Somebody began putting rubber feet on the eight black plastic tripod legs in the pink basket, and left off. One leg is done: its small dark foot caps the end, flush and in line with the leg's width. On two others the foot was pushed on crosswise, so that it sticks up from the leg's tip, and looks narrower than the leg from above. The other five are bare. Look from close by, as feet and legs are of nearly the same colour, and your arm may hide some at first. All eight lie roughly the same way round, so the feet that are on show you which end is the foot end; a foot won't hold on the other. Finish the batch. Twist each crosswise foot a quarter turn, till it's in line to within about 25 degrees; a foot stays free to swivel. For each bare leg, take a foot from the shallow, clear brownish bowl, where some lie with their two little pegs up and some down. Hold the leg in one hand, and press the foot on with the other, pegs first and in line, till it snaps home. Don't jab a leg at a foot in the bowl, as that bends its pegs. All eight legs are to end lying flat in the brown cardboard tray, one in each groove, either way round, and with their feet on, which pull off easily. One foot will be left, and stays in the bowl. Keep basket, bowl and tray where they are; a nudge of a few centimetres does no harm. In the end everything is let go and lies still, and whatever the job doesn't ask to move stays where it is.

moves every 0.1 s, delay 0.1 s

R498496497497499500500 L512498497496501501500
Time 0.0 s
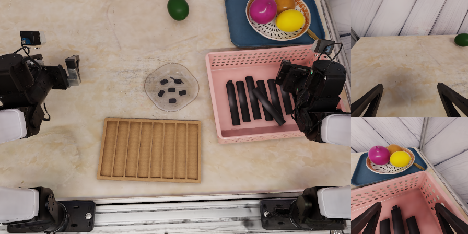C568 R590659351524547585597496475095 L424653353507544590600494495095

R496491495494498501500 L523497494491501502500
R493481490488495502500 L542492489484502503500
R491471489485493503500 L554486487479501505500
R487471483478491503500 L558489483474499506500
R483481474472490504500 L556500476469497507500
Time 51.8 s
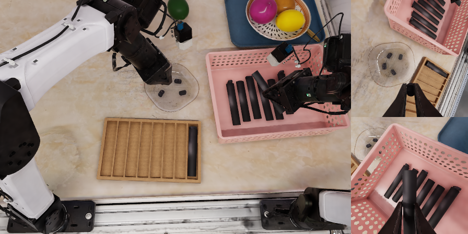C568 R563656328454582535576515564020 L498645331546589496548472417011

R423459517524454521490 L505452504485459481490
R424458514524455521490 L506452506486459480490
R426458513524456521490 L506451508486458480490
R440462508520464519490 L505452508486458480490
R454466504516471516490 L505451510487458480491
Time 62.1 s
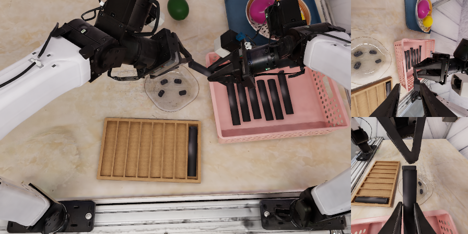C568 R523641333413550499499501600020 L505628335569568525570429500033

L482485494528539503500
L484487492531543503500
L484488493532545503500
L484492493532546503500
L484497492530545504500
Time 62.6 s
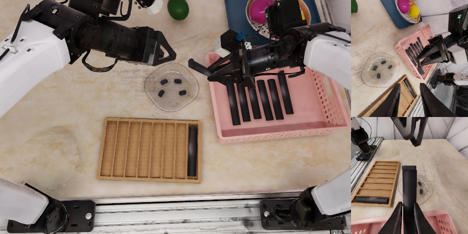C568 R523641333413550499499500600020 L498624335573567516564442450033

L483499491529545504500
R499501497498506498490 L486498490525538502500
R498501493495511496490 L488497490520532501500
R497503487491523492490 L492497490512522499500
R495506484487532488490 L496496492507514498500
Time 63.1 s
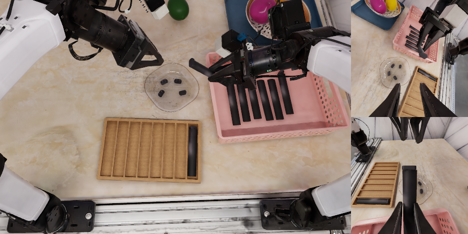C568 R523640331414551503505502600020 L492624334571570505537468413033

R495509485484540486490 L498496494503508497500
R496509491483546485490 L498496496501505497500
R499512495482550485490 L499495497500503496500
R502515496482552484490 L499495497499502496500
R502519491482554484490 L500495498499501497500
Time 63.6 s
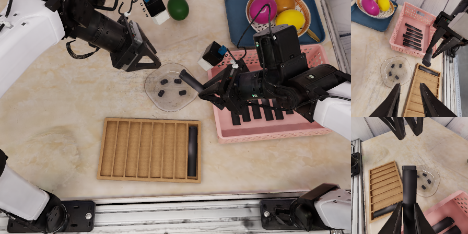C568 R517638319429566524542513590020 L492624333571570502530472409033

R502522485482555483490 L500496498
R500522480483556482490 L500497499
R499518481486557482490 L500498500
R497521482487558482490 L500498501
R500526480487558481490
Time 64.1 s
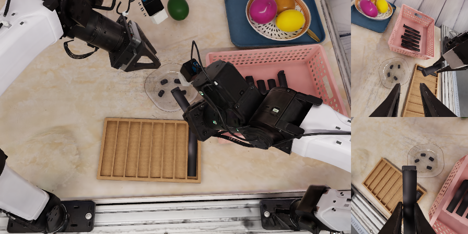C568 R510642305461585535583516554020 L492624332573569500528470409033

R502532480489554481490
R504535479492549482490
R507547482497536486490
R508556485501524490490
R509553493504515494490
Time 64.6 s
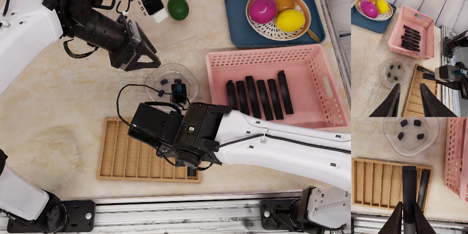C568 R504654293495595530600503506020 L492623332573568500528471409033

R507548500506509496490
R501539507507506498490
R500535509507504498490
R501526509507503498490
R503519508507503497490
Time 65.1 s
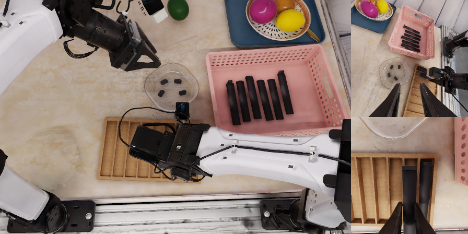C568 R505668291500596529600501498020 L492623332573568500528471409033

R505512507506502497490
R506511507506502496490
R508511506506502495490
R509511506505502494490
R508509505505501495490
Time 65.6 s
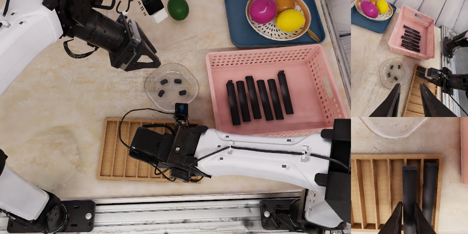C568 R504670291499595531600502497020 L492623332573568500528471409033

R506505504504501497490
R503501503503501498490
hold
hold
hold
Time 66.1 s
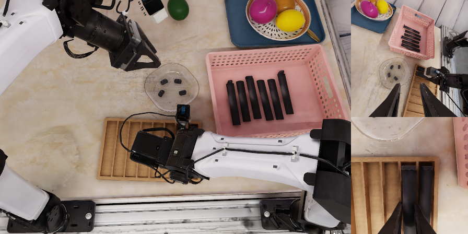C568 R506672293503594535600499496020 L492623332573568500528471409033

R498499499
R498499499
R498499499
hold
hold
hold
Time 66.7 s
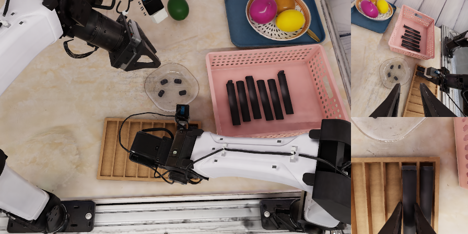C568 R506672293503594535600499495020 L492623332573569501528471409033

hold
hold
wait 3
R500500500499499501514
R500500500499499501511
R500500500499499501510
